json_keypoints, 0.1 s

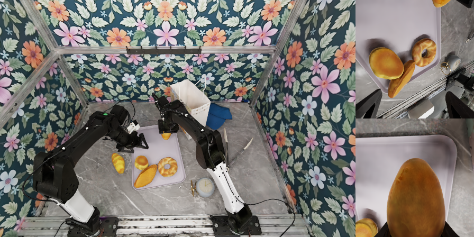R 435 5 94, 16 18 -97, 18 -97 -16, 50. L 293 125 164, -5 -53 -85, -8 -85 53, 88. Camera -124 -52 893, 63 -1 -77, -1 -100 0
{"right": {"points": [416.7, -17.4, 210.6, 429.0, 38.8, 99.6, 441.8, -29.3, 88.7]}, "left": {"points": [299.5, 188.1, 265.4, 289.0, 79.5, 192.0, 297.3, 170.4, 135.1]}}

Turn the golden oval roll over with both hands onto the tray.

{"right": {"points": [420.0, -9.5, 166.6, 424.2, 29.6, 48.7, 434.9, -34.0, 45.6]}, "left": {"points": [303.2, 178.8, 253.0, 286.3, 81.1, 166.6, 288.8, 179.3, 122.3]}}
